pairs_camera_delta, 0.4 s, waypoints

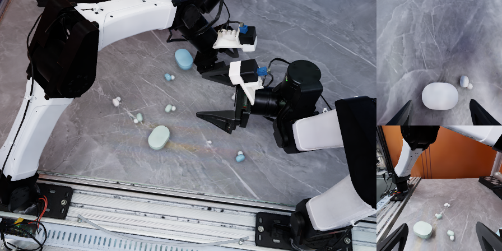R 37 -63 642, -99 -12 9, 14 -90 41, 88. L 105 -148 778, 64 49 59, -29 87 -40, 71. Camera 701, 0 -42 -91

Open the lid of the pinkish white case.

R: position x=+0 y=-1 z=+1 rotation rx=-0.2 ry=+0.4 rz=+0.6 grip=+1 | L: position x=+0 y=+1 z=+2 rotation rx=-0.1 ry=-0.3 rz=+0.1 grip=+1
